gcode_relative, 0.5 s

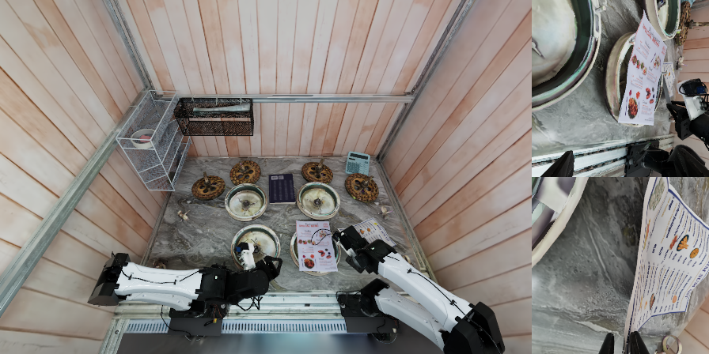R 164 -307 66, 38 -35 -86, 59 -62 51, 11. L 93 36 148, 53 -60 -60, 21 -59 78, 71. Camera -138 49 907, 64 1 -77, 0 -100 -2

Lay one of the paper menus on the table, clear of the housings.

T1 G91 G1 X-2.9 Y3.1 Z-7.2 A-0.2 B-0.2 C-0.2 S0.0
T2 G91 G1 X-3.2 Y-3.2 Z-1.9 A-1.1 B0.6 C-0.2 S70.3
